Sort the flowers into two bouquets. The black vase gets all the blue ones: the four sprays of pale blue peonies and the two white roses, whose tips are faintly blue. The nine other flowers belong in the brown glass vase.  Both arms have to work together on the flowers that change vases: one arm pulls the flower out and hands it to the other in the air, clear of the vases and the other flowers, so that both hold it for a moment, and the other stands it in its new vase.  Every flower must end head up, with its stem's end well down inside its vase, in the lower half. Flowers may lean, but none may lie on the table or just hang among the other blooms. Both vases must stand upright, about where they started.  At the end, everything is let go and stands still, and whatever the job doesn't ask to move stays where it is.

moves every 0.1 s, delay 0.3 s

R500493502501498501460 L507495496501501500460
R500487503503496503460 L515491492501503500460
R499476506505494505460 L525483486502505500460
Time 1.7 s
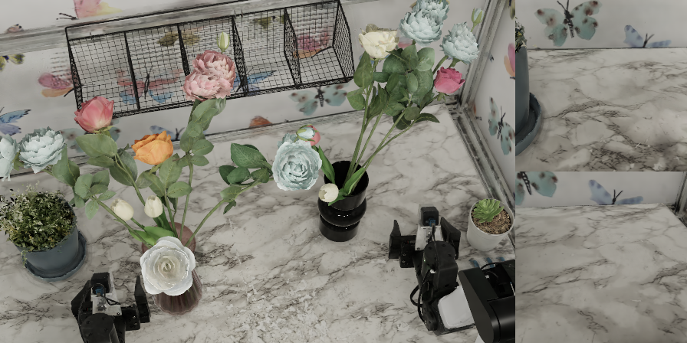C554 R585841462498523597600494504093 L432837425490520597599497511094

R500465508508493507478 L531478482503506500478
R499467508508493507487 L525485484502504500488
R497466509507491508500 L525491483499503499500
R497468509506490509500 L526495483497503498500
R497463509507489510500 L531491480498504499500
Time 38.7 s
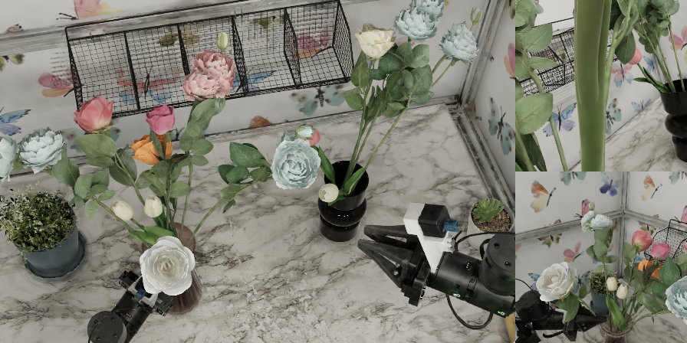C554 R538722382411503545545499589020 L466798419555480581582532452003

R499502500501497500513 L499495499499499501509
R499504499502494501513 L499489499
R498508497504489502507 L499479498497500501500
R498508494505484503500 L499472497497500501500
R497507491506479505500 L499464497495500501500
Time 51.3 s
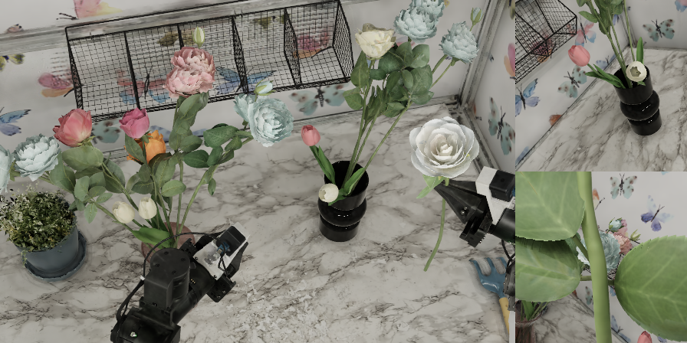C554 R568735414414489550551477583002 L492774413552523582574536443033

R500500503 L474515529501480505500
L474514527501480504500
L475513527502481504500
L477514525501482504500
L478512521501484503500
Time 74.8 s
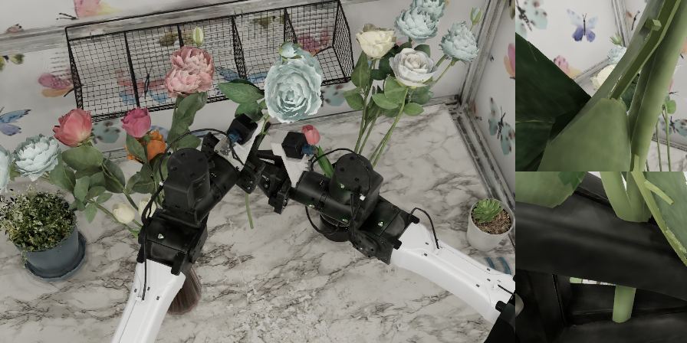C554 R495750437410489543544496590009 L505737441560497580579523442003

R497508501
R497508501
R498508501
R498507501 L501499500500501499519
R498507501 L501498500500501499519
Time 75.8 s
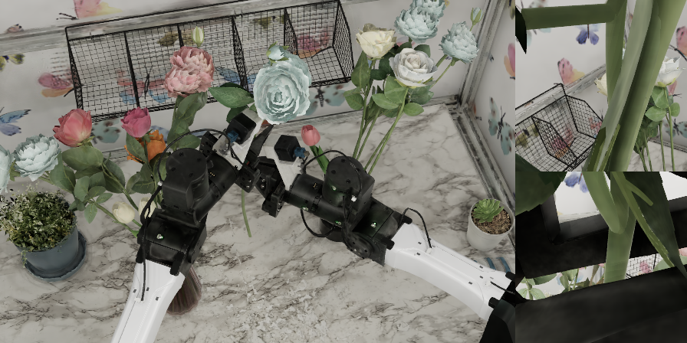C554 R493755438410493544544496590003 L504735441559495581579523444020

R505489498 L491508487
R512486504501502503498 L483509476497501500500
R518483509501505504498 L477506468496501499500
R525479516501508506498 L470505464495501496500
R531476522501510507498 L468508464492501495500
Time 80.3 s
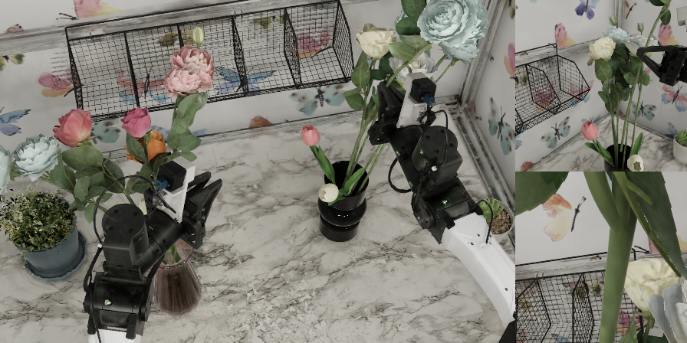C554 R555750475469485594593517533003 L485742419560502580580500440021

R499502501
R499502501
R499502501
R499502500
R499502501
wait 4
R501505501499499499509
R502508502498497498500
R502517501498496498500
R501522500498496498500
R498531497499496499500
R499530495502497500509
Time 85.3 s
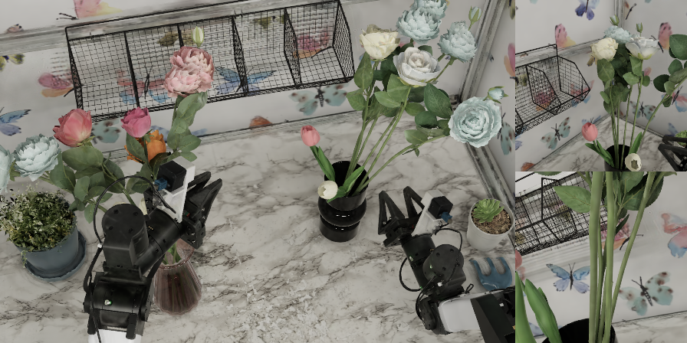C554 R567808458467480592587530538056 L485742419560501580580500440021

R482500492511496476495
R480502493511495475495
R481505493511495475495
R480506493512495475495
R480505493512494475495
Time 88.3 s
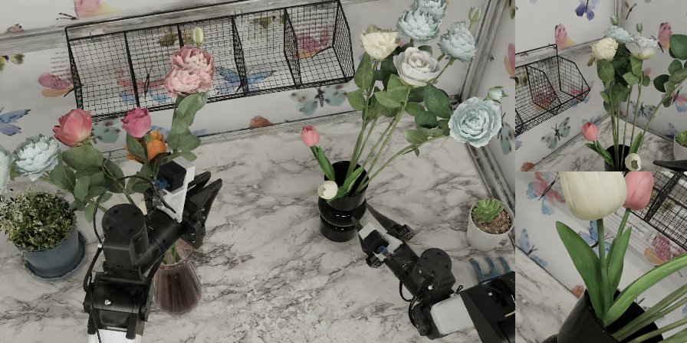C554 R552815452440487579570445545034 L485742419560501580580500440021

R497498505500500499500
R494497509499499498500
R489495516499499497500
R485497520498498496500
R482501524497498496500
R481508524495498496500
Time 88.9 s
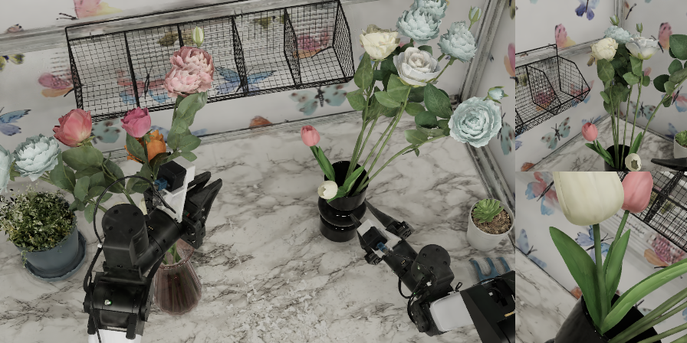C554 R551813454440487579570444545034 L485742419560501580580500440021

R484515520494498495500
R486515515494499496500
R488514513495499497500
R488512512496500498500
R491512510497500498500
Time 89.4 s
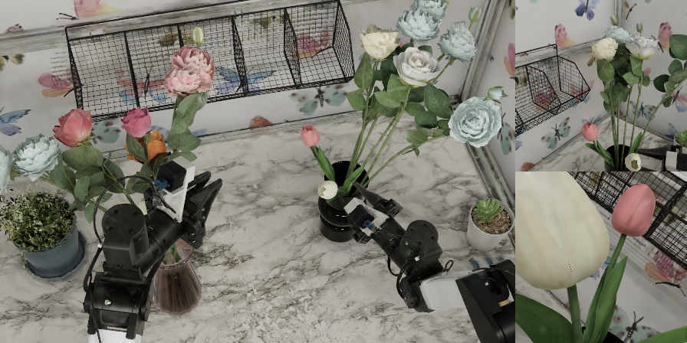C554 R545809462438488577568442546034 L485742419560501580580500440021

R493511509497500498500
R495511509
R494510510
R495513508
R497516505
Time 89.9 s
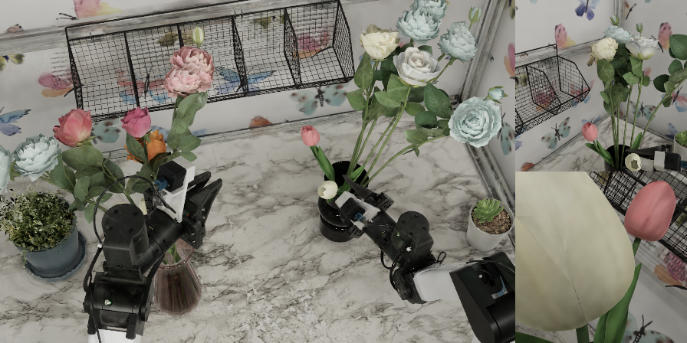C554 R541810465436491576566442548034 L485742419560501580580500440021

R498515503
R499511502
R500508502500501500474
R500507502500501500474
R500508502500502500487
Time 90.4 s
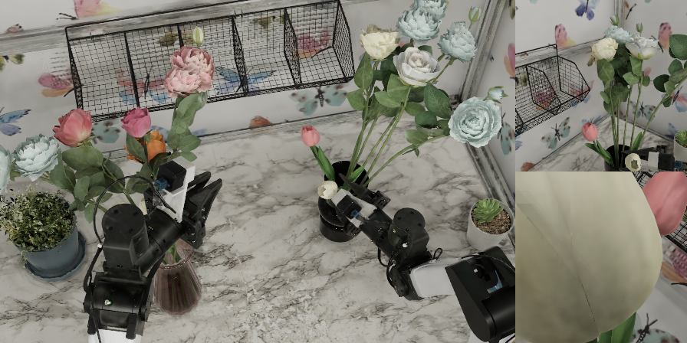C554 R540812467436493576565443549034 L485742419560501580580500440021

R500507502
R500506501
R501503500
R501503500
R501503500
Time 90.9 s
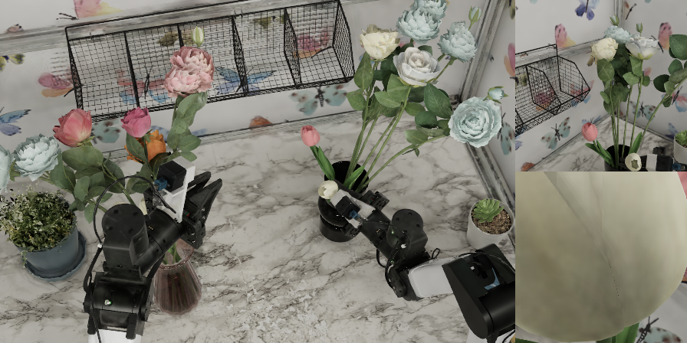C554 R540813468436492577566443549007 L485742419560501580580500440021

R500504499
R500504499
R500504499
R500503500
R500503500
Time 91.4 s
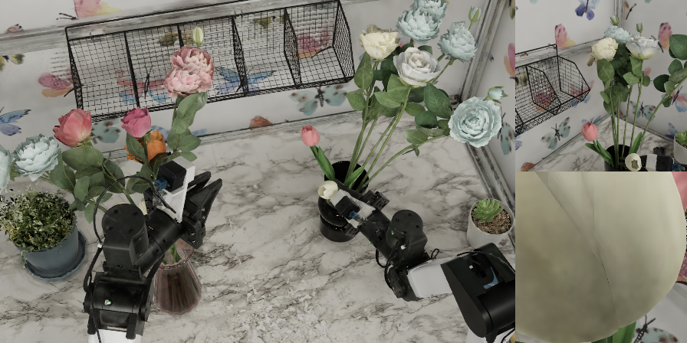C554 R540813468437491577567442548007 L485742419560501580580500440021

R500503500
R500503500
R500503500
R500503500
R500503500
R500502500
R500502500
R500502500
R500502500
R500502500
R500502501
R501502501
R501502501
R500502500
R500502500
R500502501
R500502500
hold
R500502500499499499495
R500502500499500499495
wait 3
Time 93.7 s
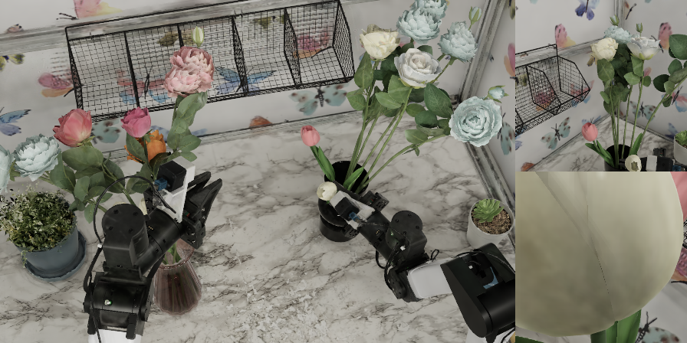C554 R540814467437492577566442548004 L485742419560501580580500440021

hold
R500495500498500501509 L500499499502503500512
R500490499 L500498498503506500512
R500480498496500502500 L500496497505510501507
R500469498495500504500 L501496495507515502500
R500454498495500507500 L504497494508519502500
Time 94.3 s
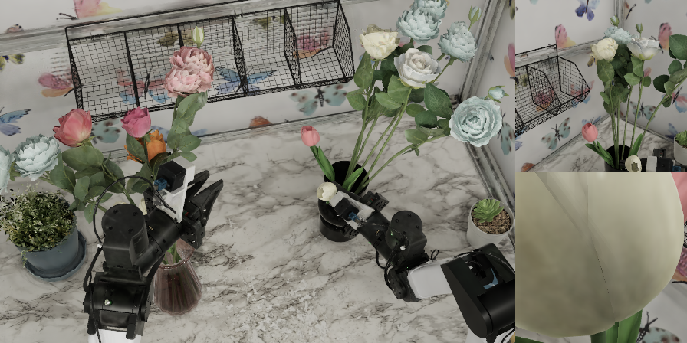C554 R540814467437493577566442548003 L485742419561501579579500439029

R499441498496500509500 L506498494509522502500
R498445498499500509500 L507501496507519502500
R498443498499500509500 L507500495507519501500
R499444500498500509500 L506498493507519501500
R499443500499500509500 L504498494506517500500
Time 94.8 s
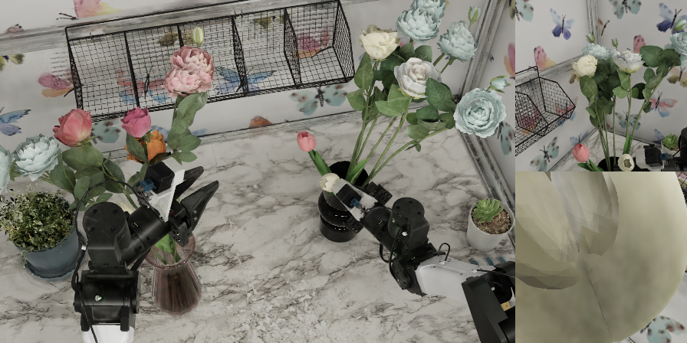C554 R540807467438501578566448554003 L483738418572494569569508428033

R499434499501500510500 L503499495505516500500
R499432499501500510500 L503501495505516499500
R498436499502500509500 L502501496504514499500
R497433497503500509500 L501502498503512499500
R495431495504500509500 L500501498502511499500
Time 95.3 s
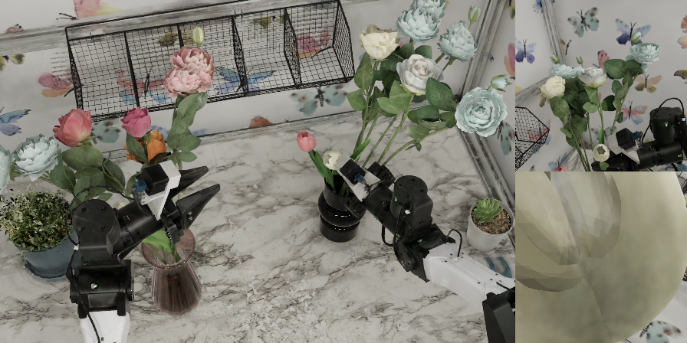C554 R540794468439506579569456557003 L484736415584488553554517417033

R496438494505500508500 L500502499501508500500
R497436493507500508500 L500504501499505500500
R497437492506500507500 L499506502497503500500
R494435490507498507500 L498507504496501499500
R492434487507497508500 L498508506495500499500
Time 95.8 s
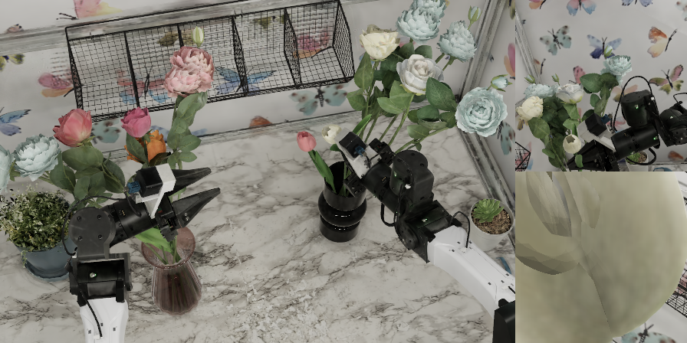C554 R538780469440508579571460558003 L485734413590484540543523413033

R487444482505493508500 L498509508494500499500
R483451478504489508500 L498507507495500499500
R476455471502484509500 L498506506495500499500
R471457465502479510500 L499505504496500499500
R466458460501476510500 L500503502
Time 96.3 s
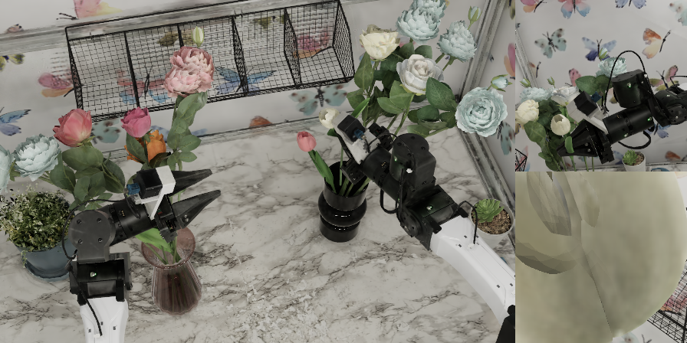C554 R535767467438508578570462560003 L485734413591484538541524412033

R465459458500474510500
R474463467502480509500
R473465468501479509500
R471467466500478508500
R476467471501481508500
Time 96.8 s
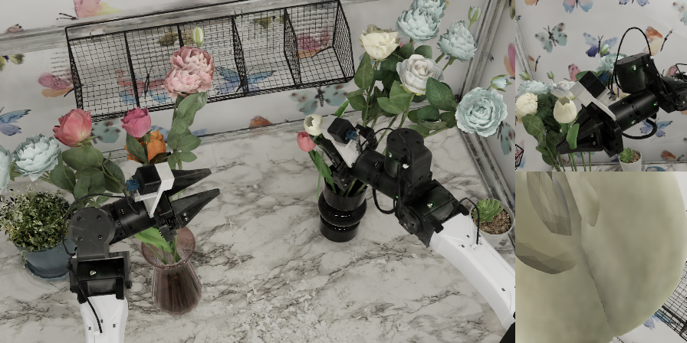C554 R525761456422510561556469577003 L485736414591484539541520411033

R475465467501480508500
R474465465500479508500
R478466470502482508500
R476467467501480508500
R475467465500479508500
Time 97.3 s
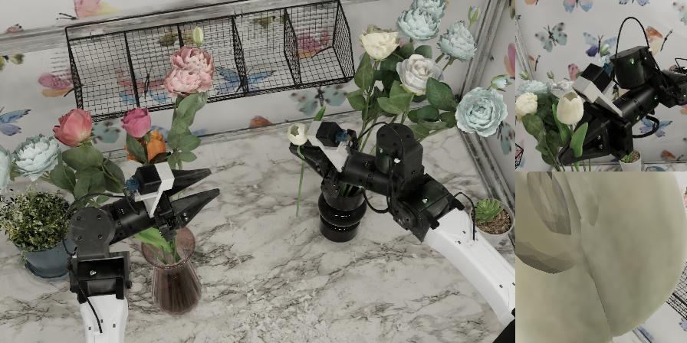C554 R516758447410512543539477589003 L485736414591484539541520411033

R479467470501482508500
R479467468501481507500
R480468469500481507500
R480468470501482507500
R482471471501483506500
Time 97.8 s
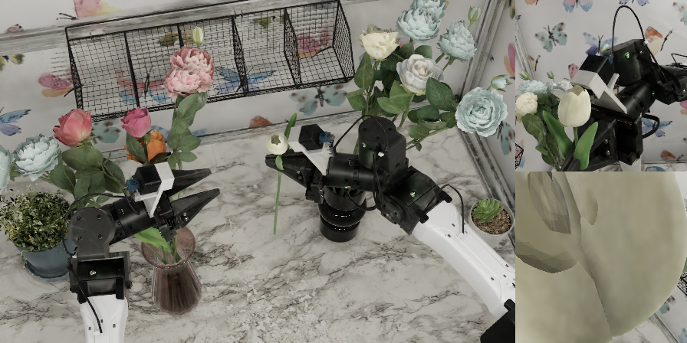C554 R506755438403512522520483597003 L485736414591484539541520411033

R486474474501485506500
R488473477502487506500
R491475480502489506500
R493475483502491507500
R495476485503492507500
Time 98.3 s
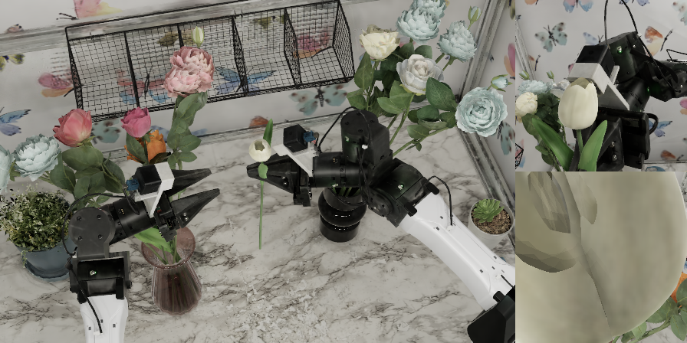C554 R498752430401513505503488599004 L485736414591484539541520411033

R495475485503492507500
R494474485503492507500
R493474485503492507500
R495476487504493507500
R497477489504494507500
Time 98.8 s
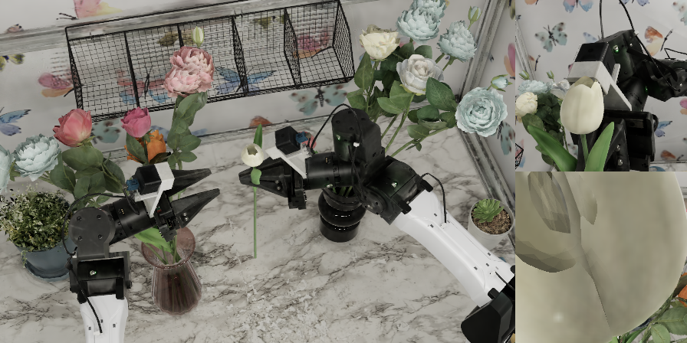C554 R496751426401513497496491600004 L485736414591484539541520411033

R499478491504495507500
R500477492505496508500
R500477492505496508500
R500477493505496508500
R500477494505497507500
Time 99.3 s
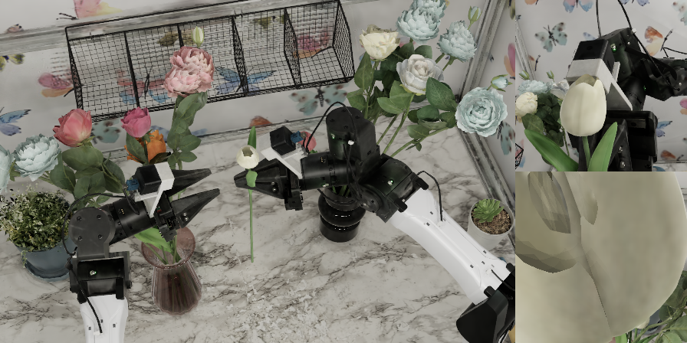C554 R494751425401514493492493599004 L485736414591484539541520411033

R500480496505498507500
R500488498504499505500
R499496500
hold
R500503501
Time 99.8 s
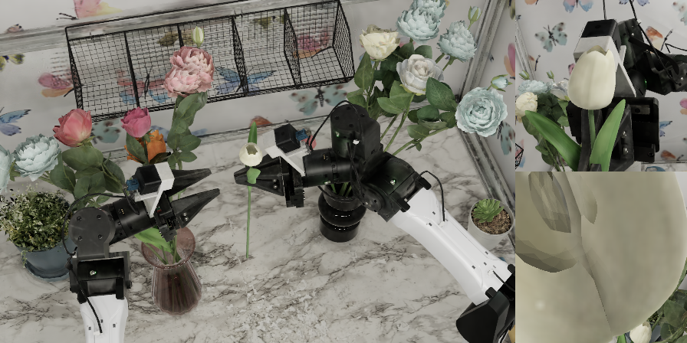C554 R494745423401508490489489599004 L485736414591484539541520411033

R500504501
R500505501
R500504501
hold
hold
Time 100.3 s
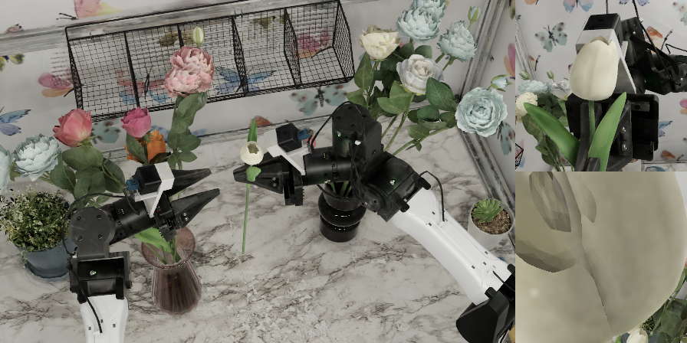C554 R494744423401506490489487598004 L485736414591484539541520411033

hold
hold
R501500500500501499490 L505498503500500501500
L509497506499500502500
L517495511498500503500
L522492514497499504500
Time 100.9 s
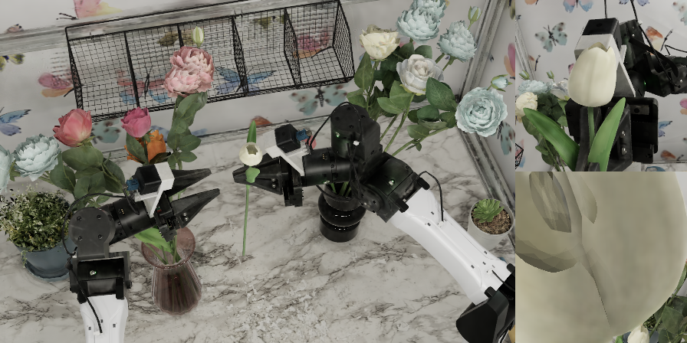C554 R494745423401507490489487599003 L485736414591484539541520411033

R501498499 L527493516497499504500
R501497499 L529496519496498504500
R501497499 L526500518496497503500
R501496499 L523501517497497503500
R501496499 L516500512498497502500
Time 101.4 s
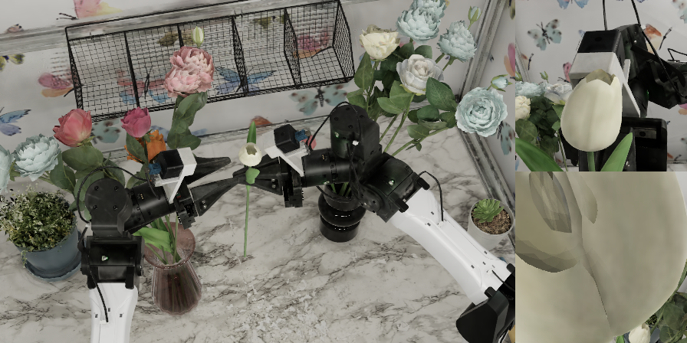C554 R494746423401508490489489599002 L493733418592488537539519410033

R501497499 L513496508
R500498499 L507498503
L503499500
L501498499
L501498498
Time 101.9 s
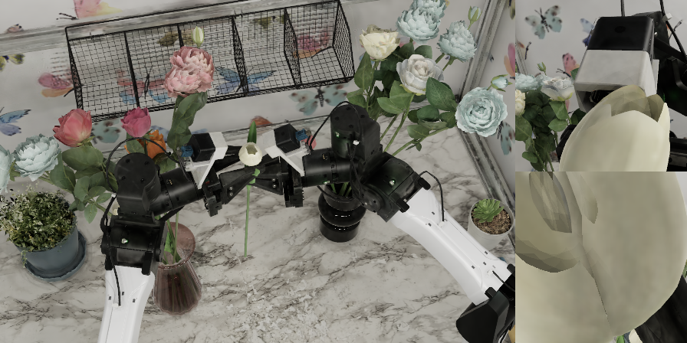C554 R494745423401508490489489599002 L502735424592492539540515410033

L501498497
L501498497
L501498497502501500468
L501498497502501500468
L502498497501501500487
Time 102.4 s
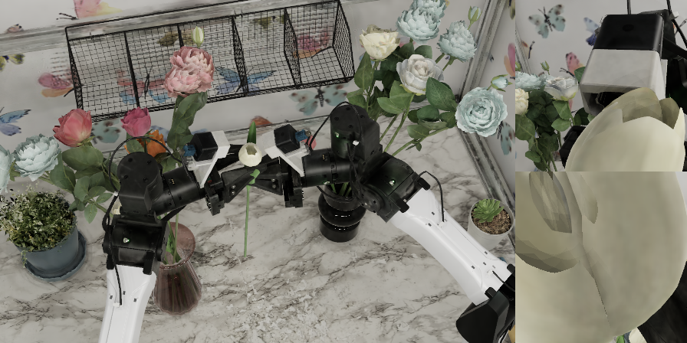C554 R494745423401508490489488599002 L502735424591492541541516410033

R500499498 L500497499
R500499498 L499497499
R500499498 L499497499
R500499498 L499497499
R500499498 L500498499
R500499498500498501519 L500498499
R500499498500498501519 L499498499
R500499499500499501514 L499498499
L500498498
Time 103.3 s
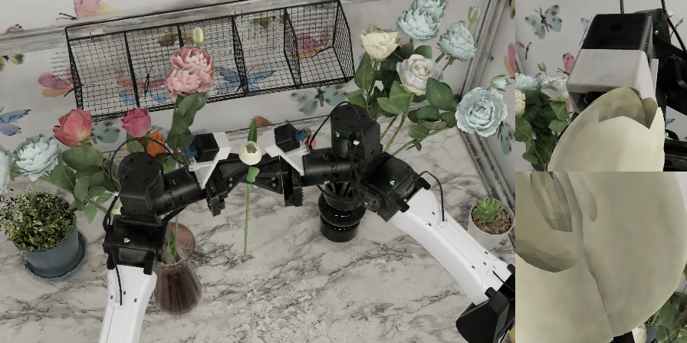C554 R494745423401508491490488599004 L503735424592492540540516410002

R500501503 L500498498
R500501503 L500498498
R509501504 L500498498
R518501504 L500498498
R531503505497501498500 L498499499502498500499
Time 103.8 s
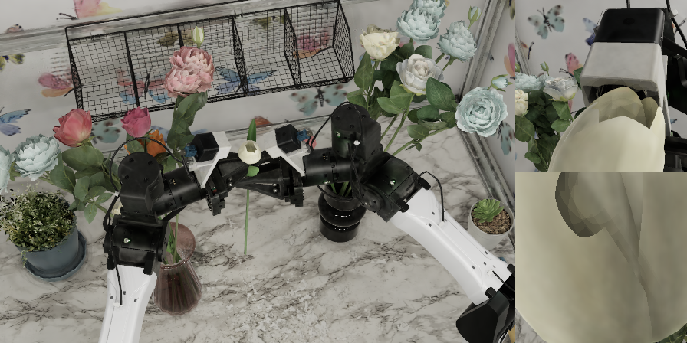C554 R494744422401507489488487598019 L502735424591492540541516410002

R542504507496501498500 L496500500502495500499
R533506505496500497500 L496500500502495500499
R532513502493499496500 L492503503502490500499
R533518503491499495500 L489506507502486500499
R526520504491499495500 L490508508501488501499
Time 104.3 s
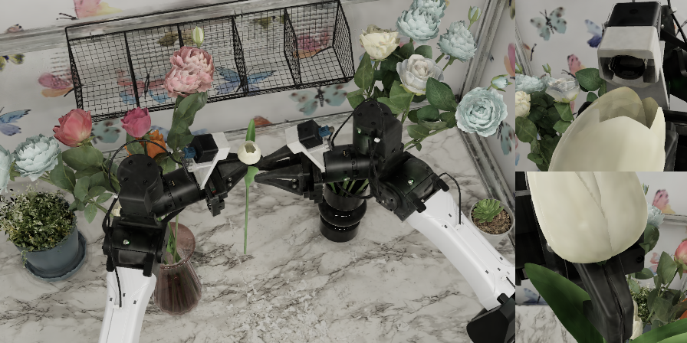C554 R503743424401506491491487599019 L502734424590491542543517411002

R523518505491500495500 L487507510502485501499
R520519502490499495500 L485508512503481501499
R514519501491499495500 L481512513503476501499
R510515502493500496500 L479510513504474502499
R504511500495499497500 L477508514504473502499
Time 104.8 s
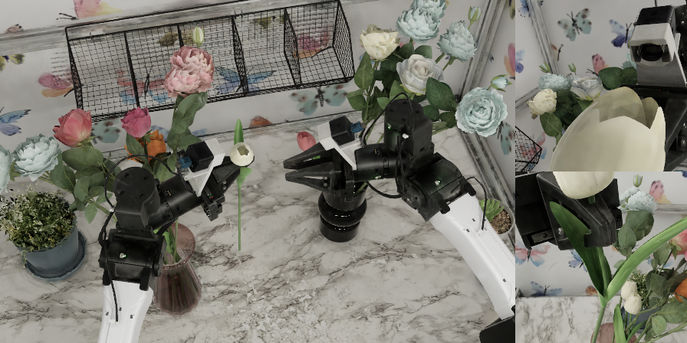C554 R514745425401507491491492599019 L498734424584489554555520419002

R503510500495500497500 L476508515504472502499
R502510501496500497500 L476510516503472503499
R502510502496501497500 L475511517503472503499
R502508502497501498500 L474510516503471503499
R502506502 L473510515504471503499
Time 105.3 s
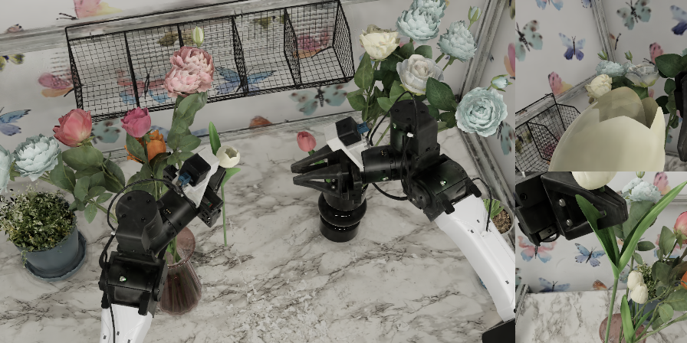C554 R516747425401509490490496599019 L491736426565487575575525439002

R501502501 L473509514504471504499
L472507513504471504499
L473505512504472504499
L475505510504474504499
L478504508503478504499
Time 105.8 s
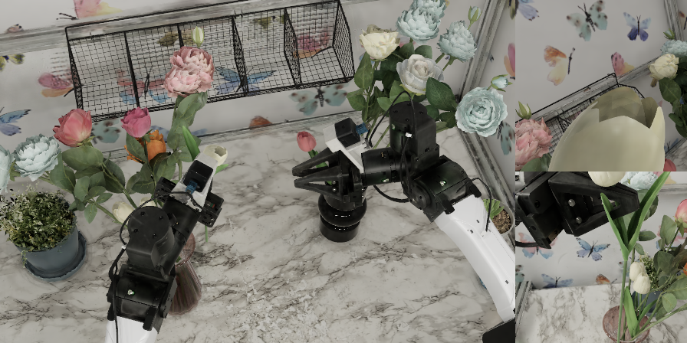C554 R517749426401511491491500600019 L484740430538486591590530467002

L480503506503481503499
L483502505503483503499
L485504505502485503499
L490504504501489502499
L490504505501489502499
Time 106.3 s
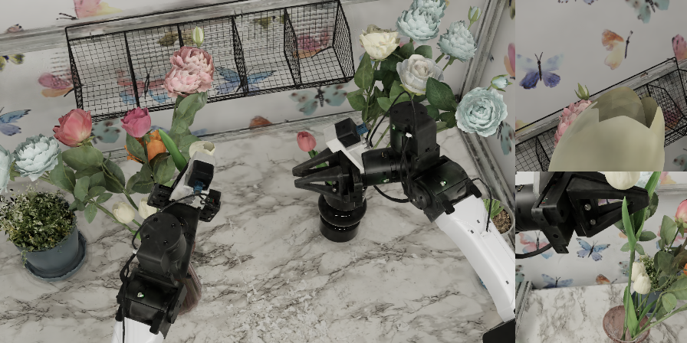C554 R517749425401511491491500600019 L477741433513483598594534493002

L492506505500489502499
L495507506500492502499
L497508506499495502499
L499508507499497502499
L501509507
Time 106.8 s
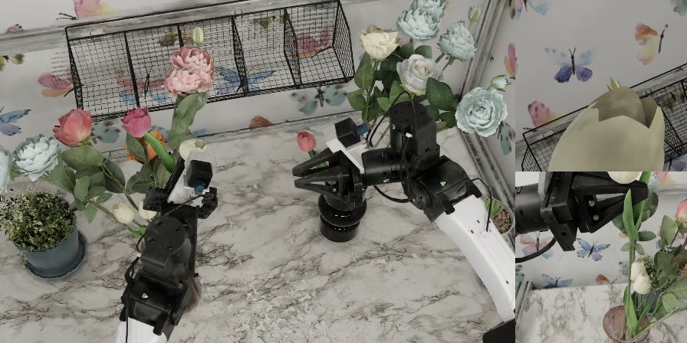C554 R517749425401511491491500600019 L472740432500481598593535507002

L502509507
L503510507
L503509506
L503506505
L502502502
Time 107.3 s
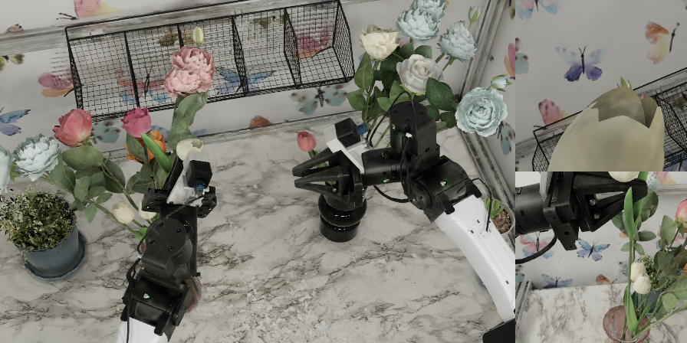C554 R517749425401511491491500600019 L471740433496480598593536511002

hold
hold
hold
hold
hold
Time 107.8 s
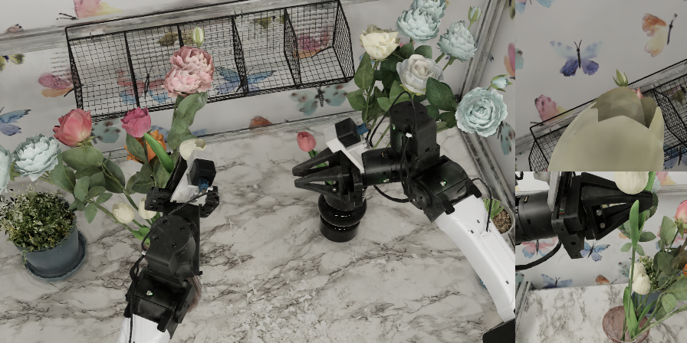C554 R517749425401510491491500600019 L472743434496482598592537510002

hold
L500505499500501500509
L501512499
L501523498
L501529497500501501500
L501531494
L502531493503500500509
L501517493504500500500
L501517493505500500500
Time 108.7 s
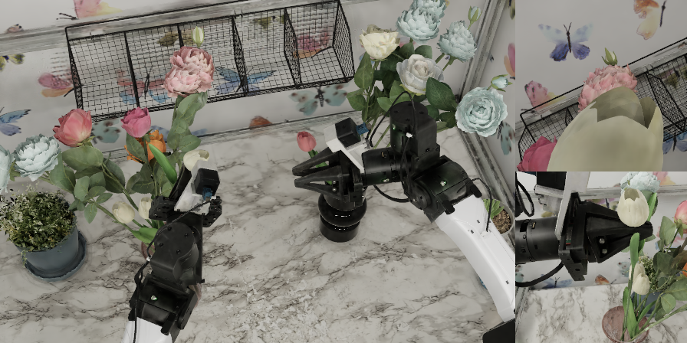C554 R517749426401510491491500600019 L473753435497485599592539509003

L500518492506499501500
L500516493505499501500
L501519494505499502500
L501520493506499502500
L501517494505499502500
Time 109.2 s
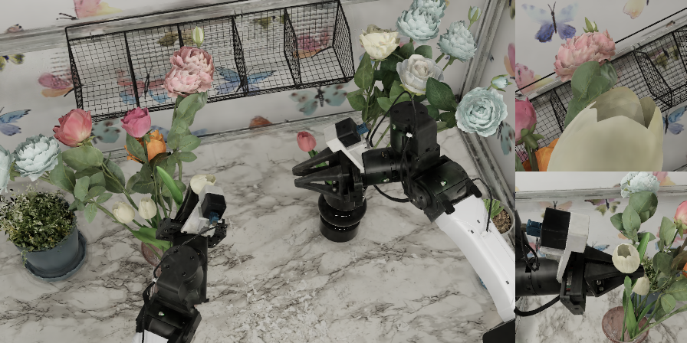C554 R517749426401510491491500600019 L475768434498486599590542507004

L501522495505498503500
L500524496506498504500
L500522497504498504500
L500527498504498505500
L499525497505498504500
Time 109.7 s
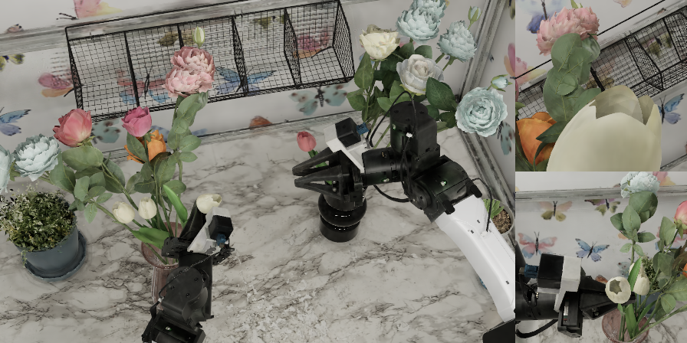C554 R517749426401510491491500600019 L476778432499482598589545509004

L498521497505498503500
L498521497504498504500
L497517497506498503500
L497518497505498503500
L497519498504499503500
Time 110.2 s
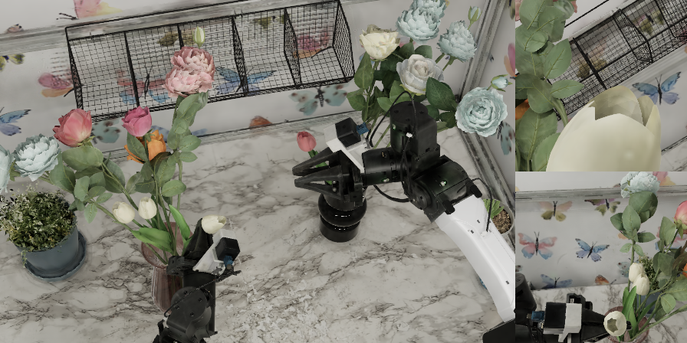C554 R517749426401510491491500600019 L477792432499482598586551510004

L497506497504499501500
L498498497504500500500
L498496498503500499540
L498498499502500500540
L498501500500500500536
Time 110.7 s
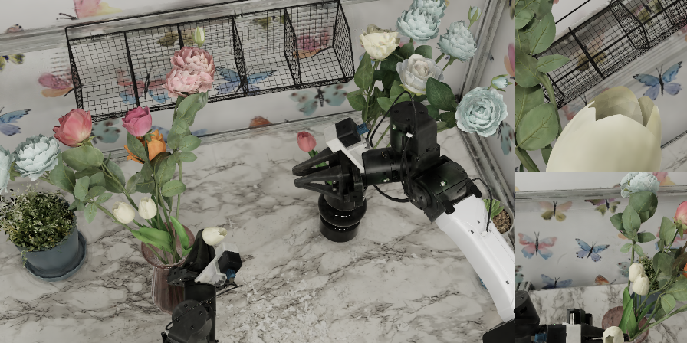C554 R517749426401510491491500600019 L476800431498478598583554513004

L499503500499500501516
L500504500499500501508
L500504500
L500503500
hold
